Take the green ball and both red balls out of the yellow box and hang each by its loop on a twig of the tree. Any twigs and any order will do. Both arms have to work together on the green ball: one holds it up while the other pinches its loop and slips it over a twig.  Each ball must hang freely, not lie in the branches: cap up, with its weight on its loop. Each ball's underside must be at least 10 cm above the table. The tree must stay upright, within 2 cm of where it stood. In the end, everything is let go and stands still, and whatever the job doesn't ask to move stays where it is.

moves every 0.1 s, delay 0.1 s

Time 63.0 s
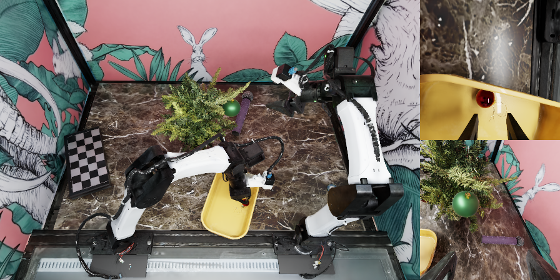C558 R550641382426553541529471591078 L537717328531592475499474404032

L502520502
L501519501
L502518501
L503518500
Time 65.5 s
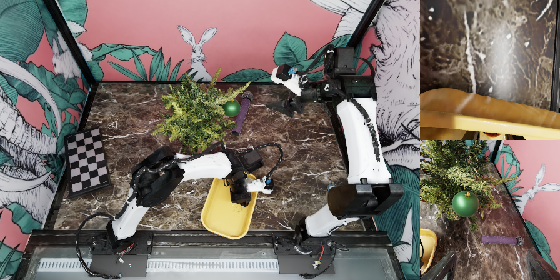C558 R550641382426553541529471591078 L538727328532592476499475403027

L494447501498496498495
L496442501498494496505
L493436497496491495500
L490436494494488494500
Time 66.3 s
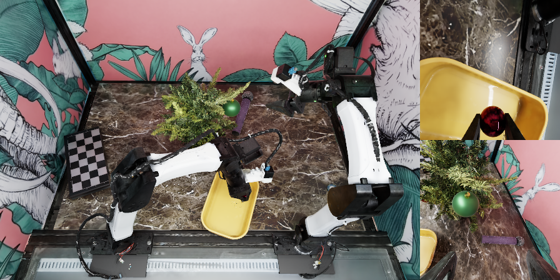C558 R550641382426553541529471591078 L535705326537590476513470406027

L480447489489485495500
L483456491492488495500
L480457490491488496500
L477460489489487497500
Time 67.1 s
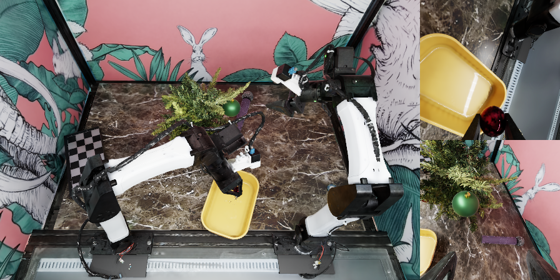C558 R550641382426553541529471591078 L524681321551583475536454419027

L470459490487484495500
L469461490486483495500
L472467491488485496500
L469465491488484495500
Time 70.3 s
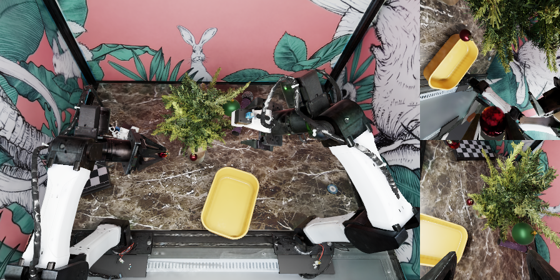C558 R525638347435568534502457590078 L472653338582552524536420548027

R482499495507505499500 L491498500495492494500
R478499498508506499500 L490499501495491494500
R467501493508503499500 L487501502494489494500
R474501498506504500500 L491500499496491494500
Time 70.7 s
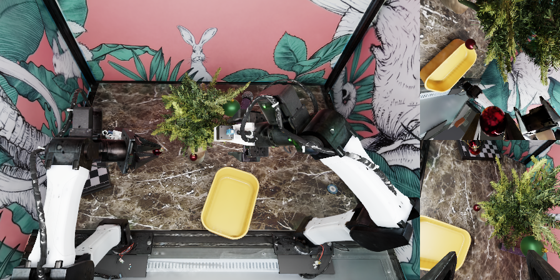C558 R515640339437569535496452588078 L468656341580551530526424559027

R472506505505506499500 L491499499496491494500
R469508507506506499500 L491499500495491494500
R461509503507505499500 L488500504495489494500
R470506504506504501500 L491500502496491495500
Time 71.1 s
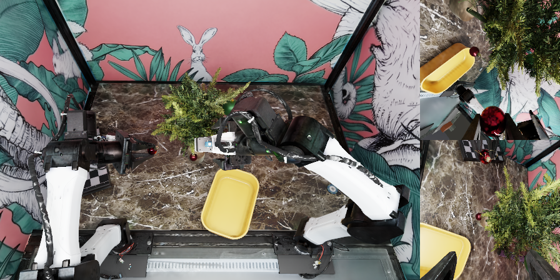C558 R506643338440571537493449586079 L464657342578551535518427565027

R471506508506505501500 L491501502495491494500
R469506510506506502500 L490501503496490494500
R462510509506505501500 L488502504495488494500
R467507507505504502500 L492500502497491495500
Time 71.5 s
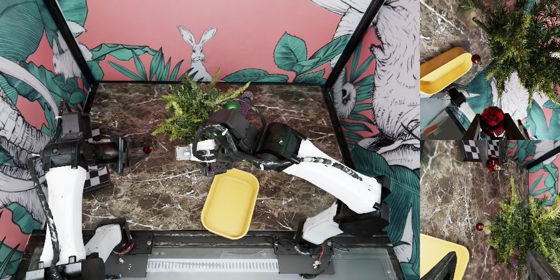C558 R496649337443572540491446584079 L460660344576551540508432573027

R468505509506505502500 L492499503497491495500
R468502510507505503500 L491499504497490495500
R463503509507504503500 L489501505496488495500
R469502509506504504500 L492500503497490496500
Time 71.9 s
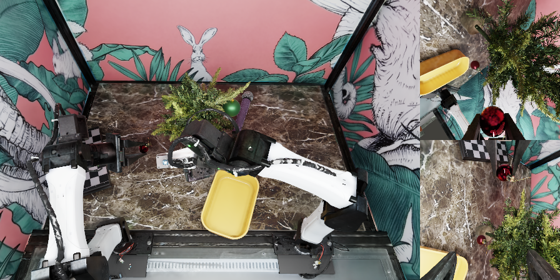C558 R485656337446573543489444582079 L457662346573552544497437578027

R473501509505504504500 L494500503497491496500
R477497509505504505500 L494499503498492497500
R478496508505504505500 L494500503498492498500
R480497507505504504500 L494500503499493499500
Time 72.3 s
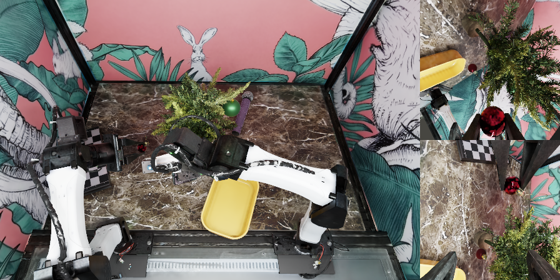C558 R477661338448572545488441580079 L456663348572551547488442581027

R483496507504504504500 L495499502499494499500
R485494506504504505500 L495499501500494499500
R487493506503503505500 L496499501500495499500
R488493506503503505500 L496499500501495500500
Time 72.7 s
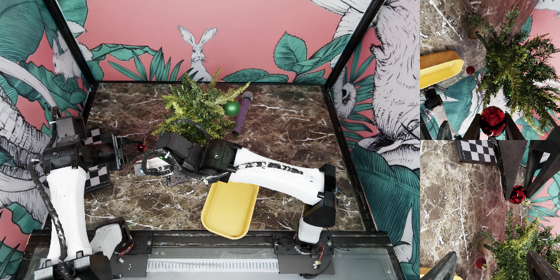C558 R473663338449572547488439579079 L454664349570552549483446582027

R488494506503503504500 L496498500501495500500
R488495506503503504500 L496498500501496500500
R490494505503503504500 L497498500501496500500
R493492505502503504500 L497498500502497500500
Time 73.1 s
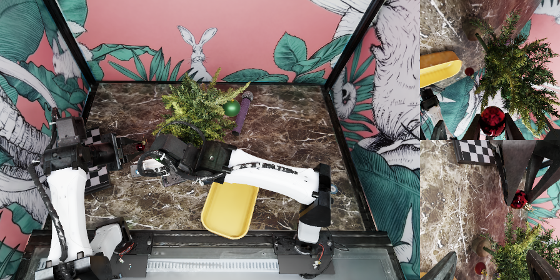C558 R471665339449571548488439578079 L454664349569552550480447583027

R494490505502503505500 L497497499502498501500
R495489505502503505500 L498497499503499501500
R496490505502503504500 L498496499503499501500
R496491505502503504500 L498496499503498501500
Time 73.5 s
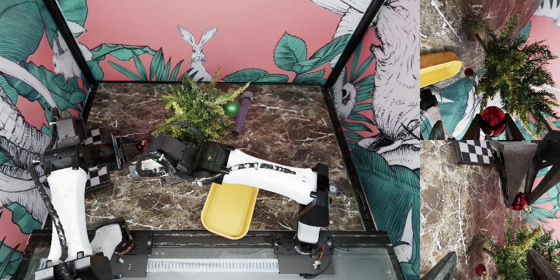C558 R470665339449571549489438578079 L454665350569552550479448583027

R496492504501502504500 L498496498
R497495502501501503500 L499497499
R499498501
hold
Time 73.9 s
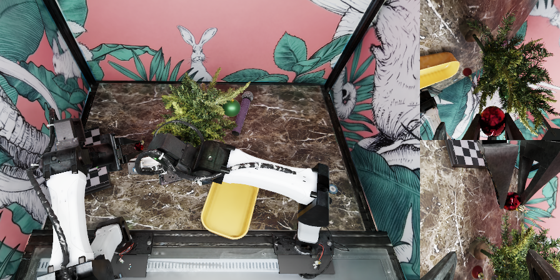C558 R469663340448568551492437577079 L453663349568551553479445581027

hold
hold
hold
hold
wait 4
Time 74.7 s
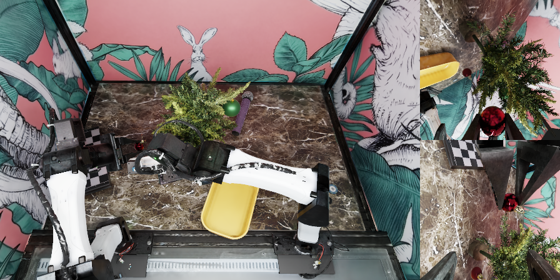C558 R469663340447568551493437577079 L453664349568552553478445581027

hold
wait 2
R500498500
R500498500 L502502503
R500498500 L504504505
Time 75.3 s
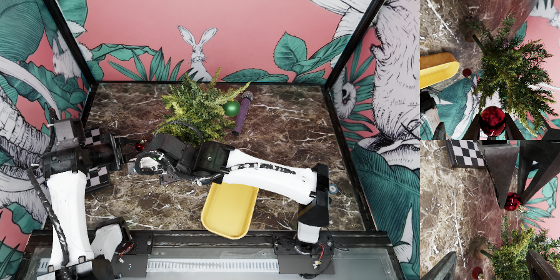C558 R469663340448568551492437577079 L453664349567552553478446581027

R500498500 L505505508
R500498500 L505504510
L504503510
L503502509
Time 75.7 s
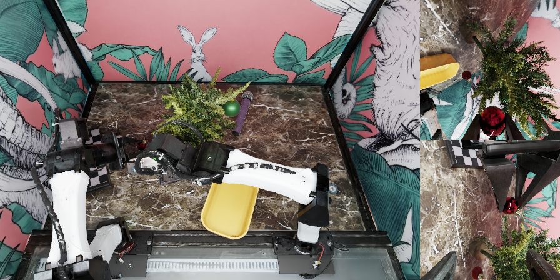C558 R469663340448568551492437577079 L455666352568552552478446582027

L504502507
R500498500 L504501506
L503501505
L502501504
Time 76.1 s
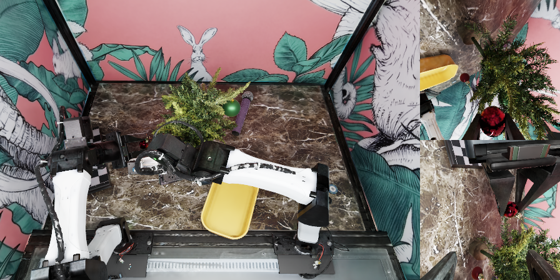C558 R469663340448568551492437577079 L456667353567552552478446582027

L503501503
L503501503
L504501503
L503500503
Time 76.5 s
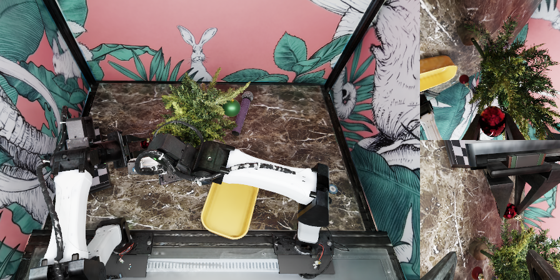C558 R469663340448568551492437577079 L456668354567552553478447581027

L503501503
L503500503
L503501503
L504500503
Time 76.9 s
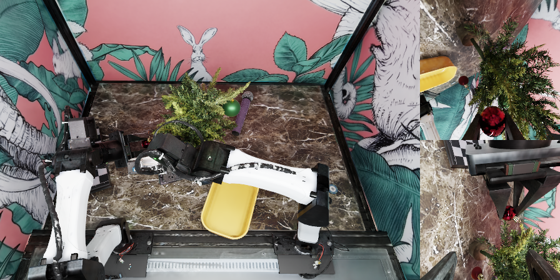C558 R469663340447568551493437577079 L457669355567552553478447582027

L503501503
L503500503
L503500503
L504500503
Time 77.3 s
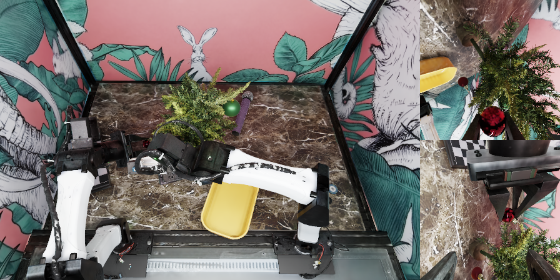C558 R469663340447568551493437577079 L458669355567552553478447581027

L504501503
L503501503
L503501503
L503500503
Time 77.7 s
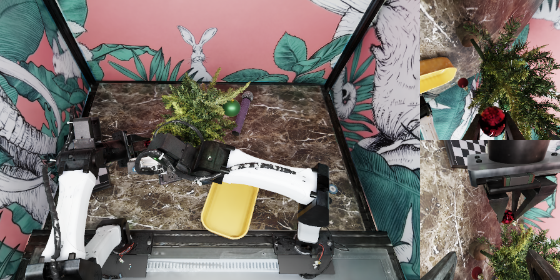C558 R469663340447568551492437577079 L458670356567552552478447582027

L504501503
L504501503
L503500502
L502499502
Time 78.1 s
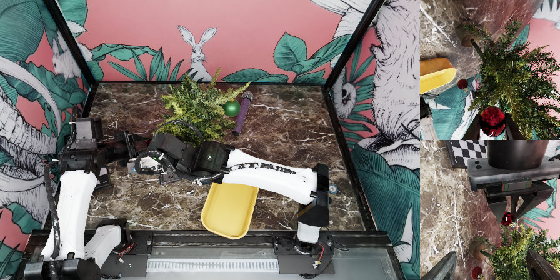C558 R469663340447568551492437577079 L459671356567552552478447582027

L501498502
L501498501
L501499501
L501499500
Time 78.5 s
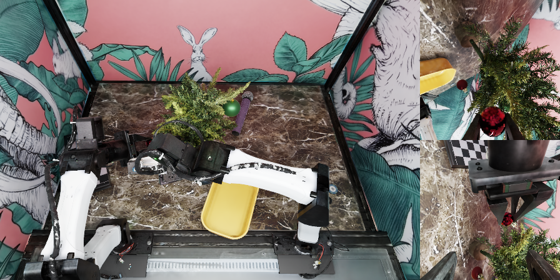C558 R469663340447568551492437577079 L459671357567552553478446581027

hold
hold
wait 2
L502501502
L504504503
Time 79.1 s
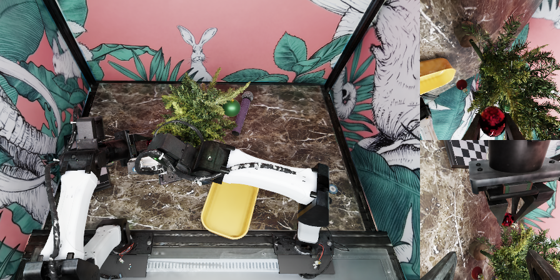C558 R469663340447568551492437577079 L460671357567552553478446581027

L504503503
L503504505
L503503506
L503503506
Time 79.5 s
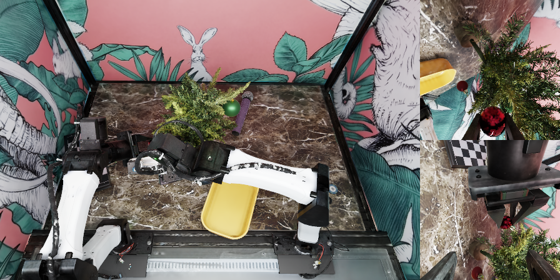C558 R469663340447568551492437577079 L461672357567552552479446581027

L501504504
L499504503
L499504502
L499504501
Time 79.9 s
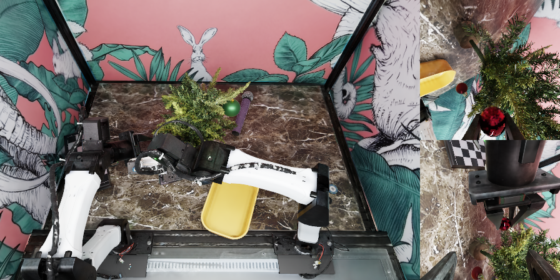C558 R469663340447568551492437577079 L462674358567552552479446581027

L499502501
L499501501
L499500501500500500520
L499499501500500500520
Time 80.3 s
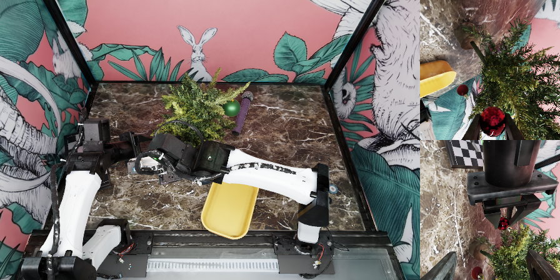C558 R469663340447568551492437577079 L462675358567552552479446581030

L499499501500500500512
hold
hold
hold
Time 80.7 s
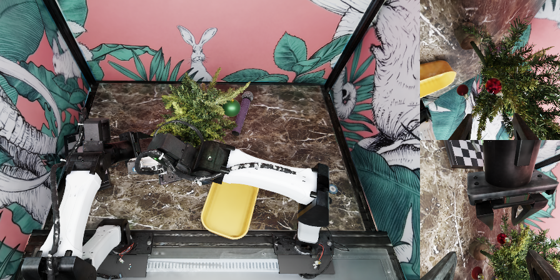C558 R469663340447568551492437577079 L462675358567552552478446581045

hold
hold
hold
hold
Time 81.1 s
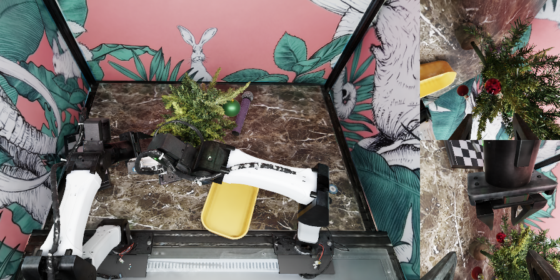C558 R469663340447568551492437577079 L462675358567552552478446582045

hold
hold
hold
hold
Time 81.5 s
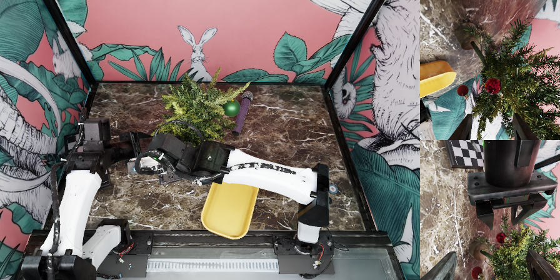C558 R469663340447568551492437577079 L462675358567552552478446582045

L490491491
L480484482
L474481478500499500500
L479483474
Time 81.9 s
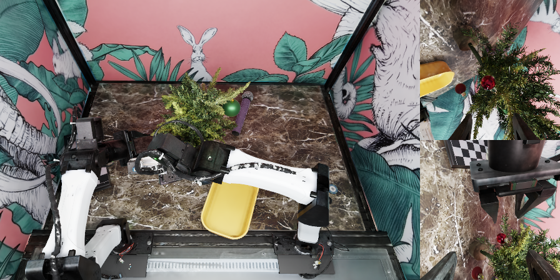C558 R469663340447568551492437577079 L455670357564552556475444579045

L492492477498503499500
L496499483497502498500
L496503489497500498500
L491503495498496498500
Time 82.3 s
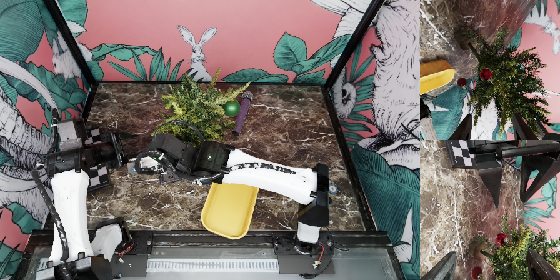C558 R469663340447568551492437577079 L451667353564552556475445580045

L489501498499495499500
L490501499500495499500
L491501499499496499500
L492501499499496499500
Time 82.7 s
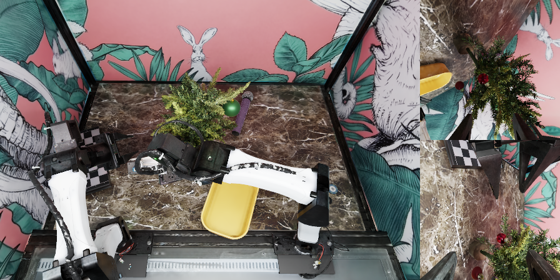C558 R469663340447568551492437577079 L447668354561552560470445578045

L493501499499497498500
L493501499500497498500
L493501499500497498500
L495501499499497499500
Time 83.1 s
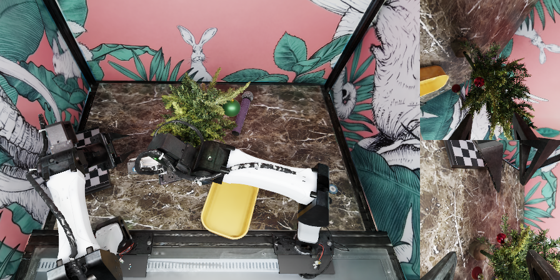C558 R469663340447568551492437577079 L444668354558552563466445576045

L498502499
L501502498
L501502498
L501502498
L500502498
L500502498
L501502498
L501502498
L500502499
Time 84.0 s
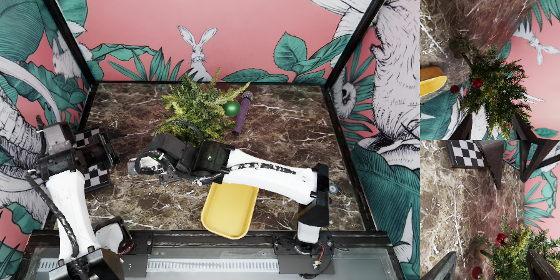C558 R469663340447568551492437577079 L443667354557552564465445576045

L500502499
L500503500
L500502500
L500502500
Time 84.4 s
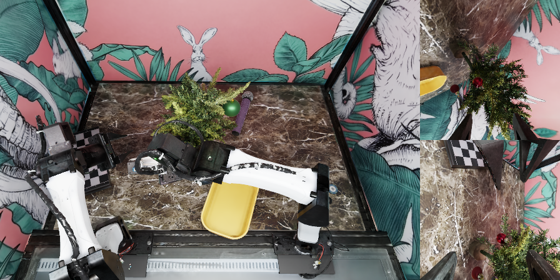C558 R469663340447568551492437577079 L443667354557552564465445576045

L500502500
L500502500
hold
hold
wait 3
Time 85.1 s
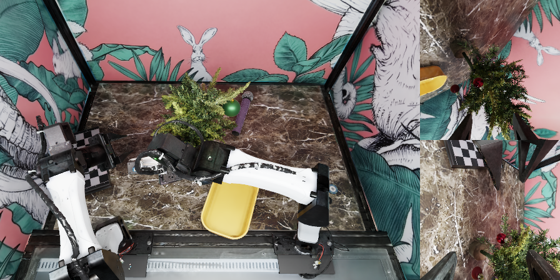C558 R469663340447568551492437577079 L443668354557552564465446576045

hold
hold
hold
hold
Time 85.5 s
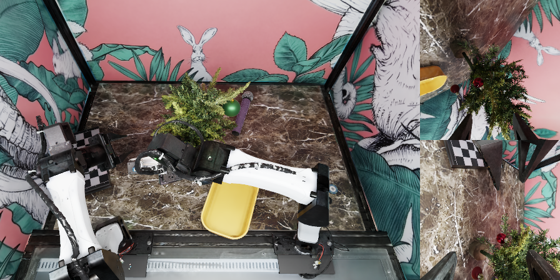C558 R469663340447568551492437577079 L443668354557552564465446576045

hold
hold
hold
hold
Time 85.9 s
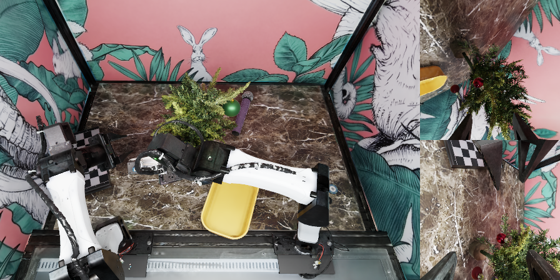C558 R469663340447568551492437577079 L443668354557552564465446576045

done
